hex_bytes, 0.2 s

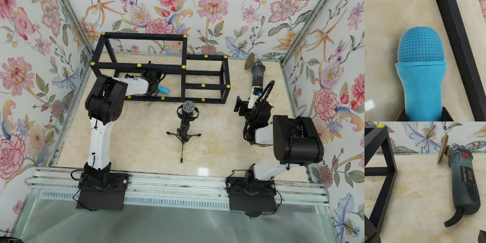R 317 748 527, 6 29 96, 100 0 -6, 93. L -191 823 676, -32 68 66, 34 -57 75, 31. Camera 848, 1 88 48, 100 -1 0

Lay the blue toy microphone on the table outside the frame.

80080080080080080000087A7ED7F38108C075EB8B
